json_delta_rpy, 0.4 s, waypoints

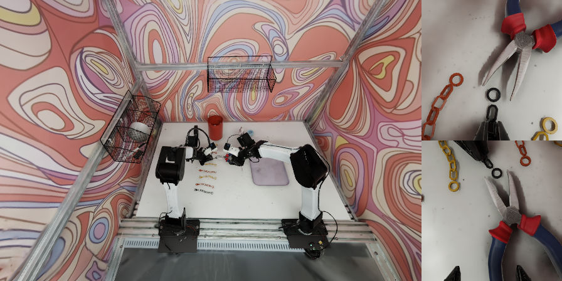R 359 16 47, 19 52 -83, 92 -39 -3, 47. L 399 147 14, 26 -65 -71, -92 -39 1, 8. Camera -154 115 880, 63 3 -78, 0 -100 -4

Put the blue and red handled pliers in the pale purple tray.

{"right": {"position": {"x": 7.7, "y": 0.4, "z": -17.0}, "rotation": {"roll": 0.5, "pitch": -2.1, "yaw": 1.0}, "grip": 0.52}, "left": {"position": {"x": 0.0, "y": 0.0, "z": -0.2}, "grip": 0.06}}
